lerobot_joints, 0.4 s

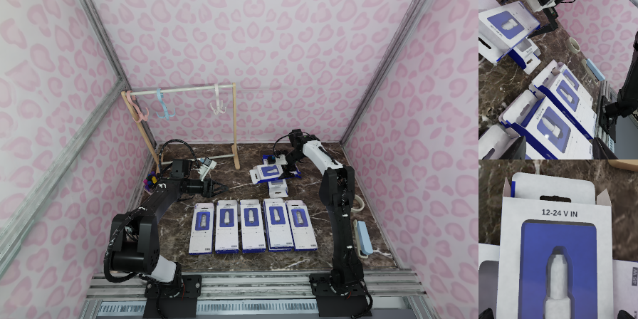R joints 10 140 126 -66 -27 -90, 491 -139 71, 8 47 -88, 96 18 19, 97. L joints -4 87 55 -25 67 7, 310 128 189, 15 -94 -32, -63 -34 70, 50. Camera -119 65 876, 64 -1 -77, -1 -100 0
{"right_j1.pos": 10.4, "right_j2.pos": 139.5, "right_j3.pos": 126.2, "right_j4.pos": -65.9, "right_j5.pos": -26.7, "right_j6.pos": -90.5, "right_grip.pos": 99, "left_j1.pos": -4.3, "left_j2.pos": 87.1, "left_j3.pos": 55.3, "left_j4.pos": -24.9, "left_j5.pos": 67.4, "left_j6.pos": 7.0, "left_grip.pos": 51}

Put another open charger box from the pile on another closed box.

{"right_j1.pos": 10.4, "right_j2.pos": 139.8, "right_j3.pos": 125.4, "right_j4.pos": -63.1, "right_j5.pos": -26.4, "right_j6.pos": -90.5, "right_grip.pos": 100, "left_j1.pos": -4.4, "left_j2.pos": 87.2, "left_j3.pos": 55.1, "left_j4.pos": -24.5, "left_j5.pos": 67.3, "left_j6.pos": 6.7, "left_grip.pos": 40}
